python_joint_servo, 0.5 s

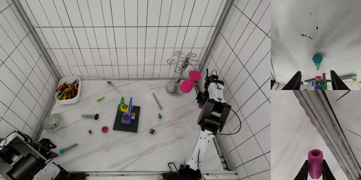R joints -26 132 116 -66 1 8, 435 -512 74, 12 -8 -99, -54 -84 0, 25. L joints 55 80 41 -63 22 -62, 139 393 56, 20 -39 -90, 88 47 -1, 50. Camera -126 -65 893, 65 0 -76, 0 -100 -1
right.servo_j([-0.449, 2.298, 2.020, -1.151, 0.020, 0.136])
right.gripper.move(0.025)
left.servo_j([0.967, 1.404, 0.716, -1.106, 0.389, -1.074])
left.gripper.move(0.050)

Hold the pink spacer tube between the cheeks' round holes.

right.servo_j([-0.448, 2.089, 1.951, -1.250, 0.016, 0.045])
right.gripper.move(0.000)
left.servo_j([0.922, 1.429, 0.632, -0.968, 0.412, -1.136])
